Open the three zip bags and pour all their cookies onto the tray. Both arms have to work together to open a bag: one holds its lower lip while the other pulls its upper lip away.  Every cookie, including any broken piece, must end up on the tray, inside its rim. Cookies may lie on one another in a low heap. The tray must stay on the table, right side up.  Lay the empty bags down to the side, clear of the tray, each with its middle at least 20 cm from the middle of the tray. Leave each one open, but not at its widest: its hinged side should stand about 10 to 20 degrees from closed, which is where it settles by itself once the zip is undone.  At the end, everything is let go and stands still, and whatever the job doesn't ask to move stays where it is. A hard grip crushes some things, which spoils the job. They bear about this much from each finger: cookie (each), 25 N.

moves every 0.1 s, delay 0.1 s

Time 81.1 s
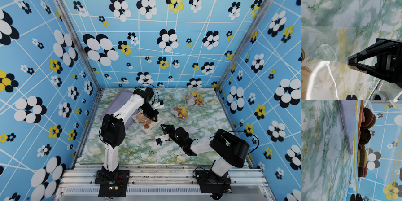C551 R516698353439524576481403515002 L508686354549585478556451433002

R503498501 L501496501499501496498
R503498501 L501497500499501496498
R502498500 L501497500499501497498
R502498500 L501497501499501497498
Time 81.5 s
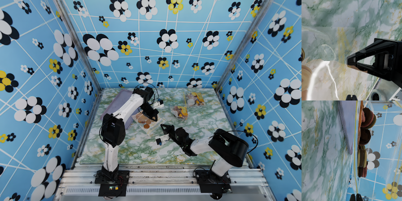C551 R516698353439523576481403515002 L508685354549584478556450434002

R501498501 L501498501
R501497502
R500498502
R500498501
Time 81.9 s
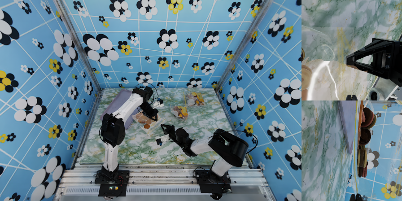C551 R517698352439523576481403514002 L508684354551583477554448434002

R500498500
R500498500
R500498500
R499498500
R499498500500500501527
R499498500500500501527
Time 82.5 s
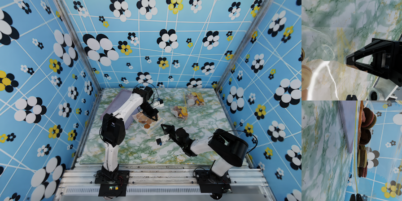C551 R517697353440521577482403513006 L508684354552582477553448434002

R500503500499500499518
R501512499497499495500 L500498499
R502515499497499493500 L500498499
R501515498496499493500 L500498499
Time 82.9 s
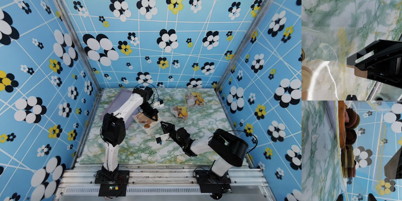C551 R516694353439516578488401510028 L508685354552582476553447434002

R501515497497499493500 L500498499
R501513497497499494500 L500498499
R507507491498499496500 L495498502501498500498
R512502484499500497500 L490498505
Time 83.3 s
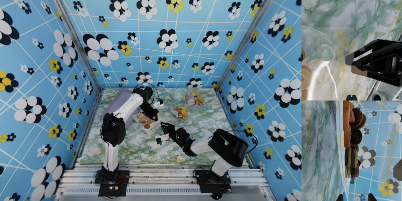C551 R517696353439520577484402512028 L508685354552582476553447434002

R518497479497501500512 L473499514501493501498
R521496476494503501512 L457499522502489501498
R516499488487508505506 L441499529502485502498
R511504500479512508500 L434497531504484502498
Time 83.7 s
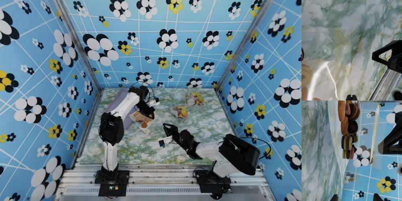C551 R521692347439519577486402513039 L500686360553582480559447439002

R506510512473517511500 L432494531505484502498
R503508518470520513500 L432495529506485502498
R504506519470524515500 L433497527505486503498
R506507518470525516500 L434499526505487504498
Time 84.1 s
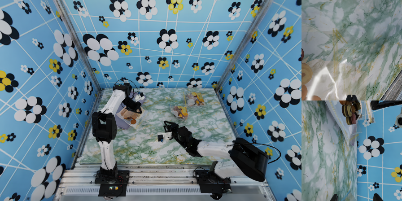C551 R521689351447529580501406534039 L478686372556582494571448452002

R509509517471527517500 L434503525504487504498
R511511516471529517500 L434507525504488504498
R513514515473531516500 L434514524501488504498
R514515513474532516500 L434517524501488504498
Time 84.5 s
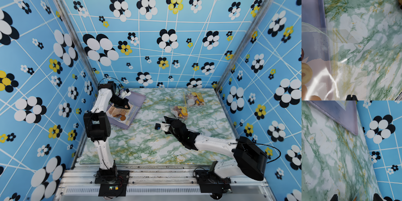C551 R520686356458539582524417551039 L460685380556583507578451461002

R517516512477533516500 L435516523501488505498
R518516511478534516500 L435514522501488505498
R520515510481535516500 L445512522502492507498
R521514510483537516500 L455512520503495509498
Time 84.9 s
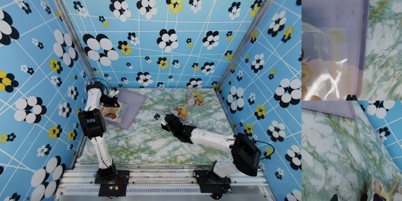C551 R522686361476552582556439556039 L436689389552583518584453474002

R524514508487538516500 L475512516503500512498
R525514507489539516500 L487510514503504516498
R527514506492540515500 L494508516505506518498
R528512506494541515500 L497507520506508520498
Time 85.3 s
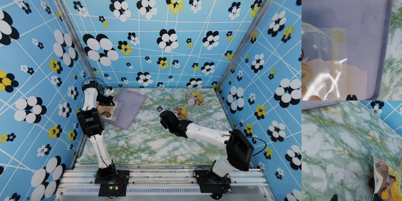C551 R524686364491559580579455542039 L428692393546586521588459477002

R529511507497539514500 L498509519507509521498
R530512507499537513500 L496509519508509521498
R528515510500530509500 L494509515508509521498
R524517513501523505500 L494509512509510520498
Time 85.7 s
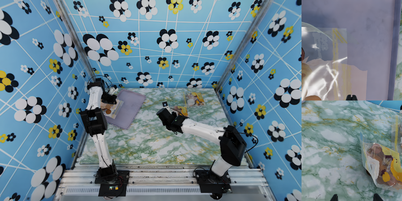C551 R530688368510563577596472510039 L430693398532592523591477465002

R518515512501515502500 L496508508509511520498
R513512509501510500500 L497500507511512520498
R508507506501506499500 L497491509514513520498
R505504504501504498500 L497485511516514520498
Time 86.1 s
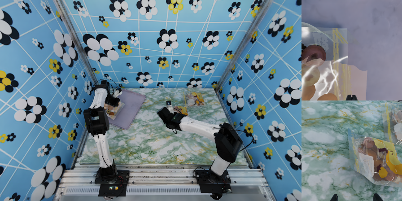C551 R534692370518564574597476497039 L432700398524595521589487456002

R505503504501504498500 L497486512516514519498
R504503504501503498500 L498489512515513519498
R505503503501503498500 L498492511515513519498
R505504503501503498500 L499493510514512518498
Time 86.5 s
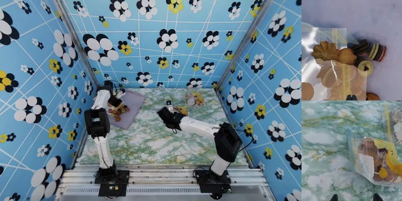C551 R534692371518564574597477497039 L434700399514595528582505443002

R504503502501503498500 L498493509515512518498
R503502502 L497493510516511518498
R502500501 L497494509517511517498
L498493510517511517498
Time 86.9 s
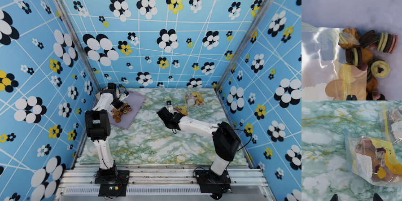C551 R535693371521564574597475494039 L436702399506593536571521433002

L498492511518511517498
L499491512518511517498
L499490512518511516498
L499489513519510516498
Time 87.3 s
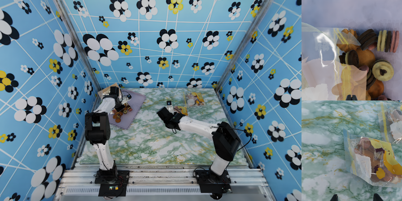C551 R535693371521563574597475493039 L437704399500589545559536428002

L499489513519510516498
L499489512520510516498
L499488513521509515498
L499487513522508514498
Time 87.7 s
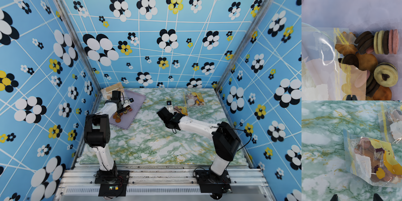C551 R535693371521563574597475493039 L438707399497582557542553426002

L500484515523507513498
L500483515524507512498
L500481515525507512498
L500480514525506512498
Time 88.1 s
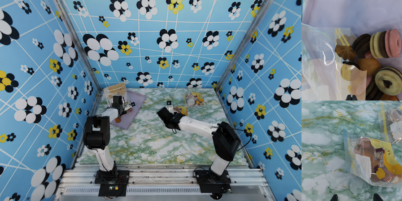C551 R535693371521563574597475493039 L439708400495574567531565431002

L501475514526506511498
L502471514526506510498
L501465514526506509498
L501462514526506507498
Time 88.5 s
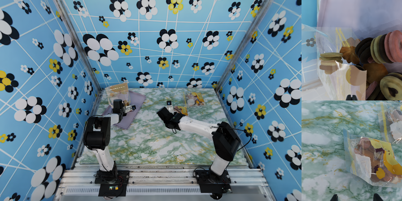C551 R535693371521563574597475493039 L440708401496560580518579442002

L501464512522505505498
L502468509519504504498
L501475506514502503498
L500481503510500502498
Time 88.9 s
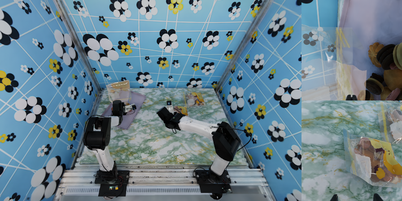C551 R535693371521563574597475493039 L441703404499548588511588453002

L499485501507499501498
L498488500506499500498
L498489500505499500498
L498489500505499500498
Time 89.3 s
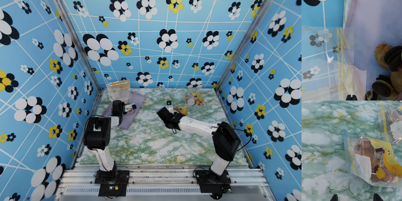C551 R535693371521563574597475493039 L442701405500544590509590457002

L498490500505499500498
L498491500504499500498
L498495500
L498498500
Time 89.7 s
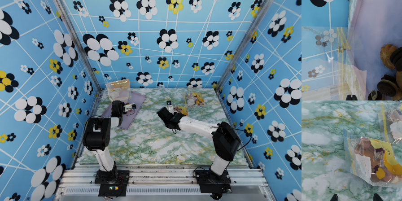C551 R535693371521563574597475493039 L442699405500540592509591460002

hold
L498502500
L498502499
L499502500
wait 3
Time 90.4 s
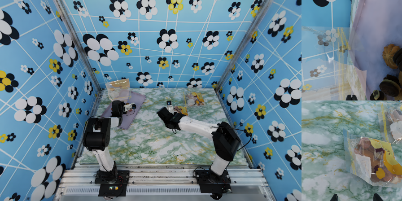C551 R535693371521563574597475493039 L442698405499539592509592461002

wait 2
R500501502499497496500
R501503503498494493500
R502508508496487485500
R502512512494481478500
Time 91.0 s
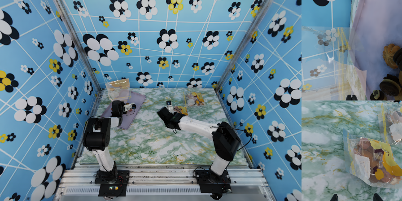C551 R536693372522563574596471496039 L442698405499539592509592461002

R502517515492476473500
R502523516491474469500
R501529517491476472500
R501531517492479475500
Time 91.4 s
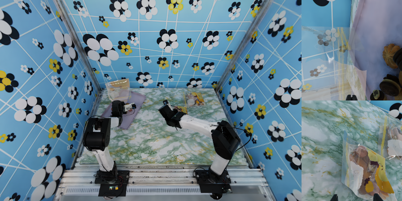C551 R538693376522562575588454513039 L442698405499539592509592461002

R500528516494485484500
R500524514496490490500
R498520510497493495500
R497517506498495497500
